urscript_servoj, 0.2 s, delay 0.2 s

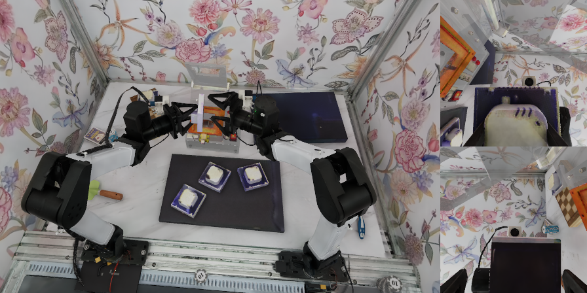R joints 29 102 62 35 -34 87, 401 28 245, 44 89 -8, -4 -7 -100, 93. L joints -15 89 44 37 38 -87, 391 92 228, 60 -79 -10, 8 -7 99, 52. Camera -149 -29 865, 55 4 -83, 7 -100 1
servoj([0.5140, 1.7817, 1.0853, 0.6037, -0.6005, 1.5198]) # right
rq_move(2) # right
servoj([-0.2648, 1.5523, 0.7696, 0.6517, 0.6588, -1.5219]) # left
rq_move(115) # left

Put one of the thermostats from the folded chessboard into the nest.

servoj([0.5251, 1.8035, 1.0669, 0.7090, -0.5847, 1.5688]) # right
rq_move(0) # right
servoj([-0.2707, 1.5714, 0.7769, 0.7658, 0.6584, -1.5825]) # left
rq_move(161) # left
